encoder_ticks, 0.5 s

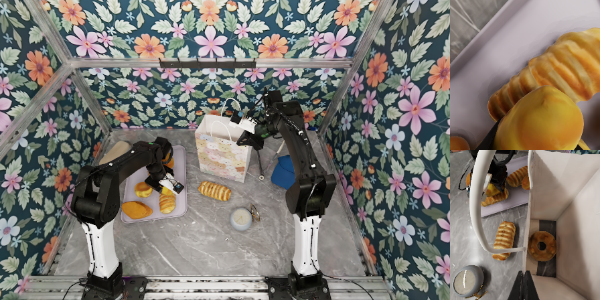R joints 11 123 136 -83 -41 -61, 434 -116 267, 12 68 -72, 98 -20 -2, 2. L joints -15 118 88 -61 2 106, 371 201 50, -2 -2 -100, -85 53 1, 50. Camera -105 -61 893, 63 0 -78, 0 -100 0
2169,3450,3593,1107,1584,1356,2,1883,3387,3052,1356,2074,3258,50

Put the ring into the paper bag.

2169,3450,3593,1107,1584,1356,0,1898,3331,3102,1290,2127,3202,6
